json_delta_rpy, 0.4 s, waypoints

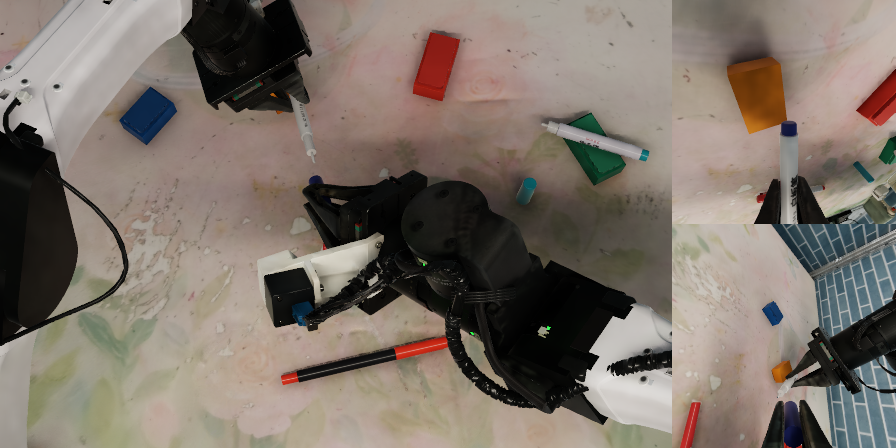R 266 32 153, 57 70 -43, 59 1 81, 12. L 404 63 71, -4 -39 -92, 35 -87 35, 10. Camera 4 -1 855, 33 3 -94, 0 -100 -3

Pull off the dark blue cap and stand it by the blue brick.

{"right": {"position": {"x": 1.6, "y": 83.4, "z": -54.2}, "rotation": {"roll": -6.7, "pitch": 31.5, "yaw": -14.3}, "grip": 0.00}, "left": {"position": {"x": 16.9, "y": 117.3, "z": 30.6}, "rotation": {"roll": 20.3, "pitch": -14.3, "yaw": -26.8}, "grip": 0.00}}
